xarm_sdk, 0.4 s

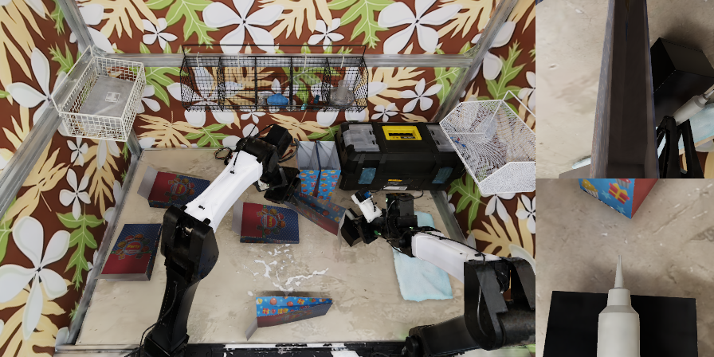R 362 -216 73, 60 36 -71, 52 -86 0, 17. L 368 -22 187, -2 -54 -84, 84 -47 28, 23. Camera -107 68 878, 62 -1 -78, -1 -100 0
right.set_servo_cartesian([362.2, -216.2, 73.1, -179.8, -44.6, 30.9])
right.set_gripper_position(152)
left.set_servo_cartesian([368.3, -21.8, 186.6, 161.5, 27.8, 51.7])
left.set_gripper_position(210)

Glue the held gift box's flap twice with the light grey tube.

right.set_servo_cartesian([363.7, -214.5, 59.3, -179.9, -44.8, 30.9])
right.set_gripper_position(117)
left.set_servo_cartesian([379.0, -28.0, 174.3, 163.5, 25.2, 55.5])
left.set_gripper_position(179)
